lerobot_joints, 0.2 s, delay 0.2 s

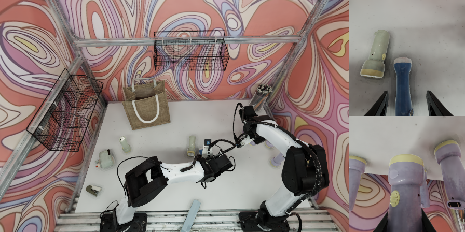R joints 7 99 72 -49 38 -108, 368 -367 129, 26 -59 -76, 94 35 5, 36. L joints -67 115 78 -24 -40 -53, 276 -80 84, 73 -9 -68, -8 -100 4, 55. Camera -94 65 882, 63 1 -78, -1 -100 -2
{"right_j1.pos": 6.8, "right_j2.pos": 99.2, "right_j3.pos": 72.2, "right_j4.pos": -48.9, "right_j5.pos": 38.4, "right_j6.pos": -107.6, "right_grip.pos": 37, "left_j1.pos": -67.4, "left_j2.pos": 115.4, "left_j3.pos": 78.1, "left_j4.pos": -24.2, "left_j5.pos": -39.7, "left_j6.pos": -53.0, "left_grip.pos": 57}

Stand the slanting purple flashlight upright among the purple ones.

{"right_j1.pos": 6.5, "right_j2.pos": 101.7, "right_j3.pos": 69.6, "right_j4.pos": -45.3, "right_j5.pos": 43.4, "right_j6.pos": -108.4, "right_grip.pos": 0, "left_j1.pos": -68.4, "left_j2.pos": 118.9, "left_j3.pos": 79.5, "left_j4.pos": -27.0, "left_j5.pos": -42.7, "left_j6.pos": -55.6, "left_grip.pos": 56}
